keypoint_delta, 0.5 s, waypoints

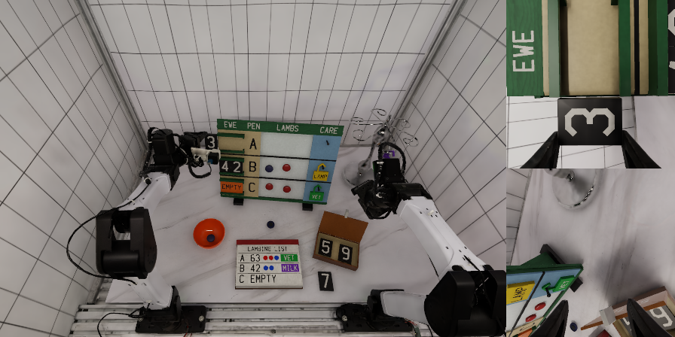R 357 710 459, 0 87 49, 50 43 -75, 59. L -175 617 644, 50 28 82, -2 95 -31, 59. Camera 885, 0 76 65, 100 1 0

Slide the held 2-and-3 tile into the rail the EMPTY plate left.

R500500500498498503502502497 L526500497500490503499510497
